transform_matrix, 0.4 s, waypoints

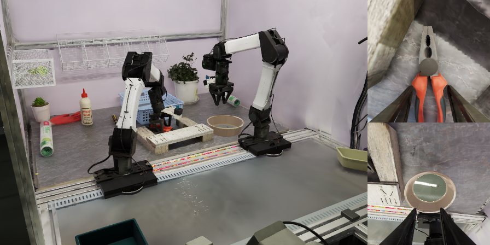R 215 -231 138, 0 0 -100, 17 -99 0, 44. L 306 19 15, -22 -17 -96, -63 78 1, 67. Camera -931 530 587, 83 -41 -38, -44 -90 0
right matrix: 0.986 0.167 -0.002 0.215 0.167 -0.986 -0.002 -0.231 -0.003 0.002 -1.000 0.138; gripper: 0.044
left matrix: -0.746 -0.628 -0.221 0.306 -0.606 0.778 -0.167 0.019 0.277 0.010 -0.961 0.015; gripper: 0.067

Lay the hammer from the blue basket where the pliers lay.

right matrix: 0.986 0.167 -0.002 0.215 0.167 -0.986 -0.003 -0.231 -0.002 0.003 -1.000 0.138; gripper: 0.045
left matrix: -0.749 -0.628 -0.210 0.306 -0.602 0.778 -0.179 0.019 0.276 -0.007 -0.961 0.083
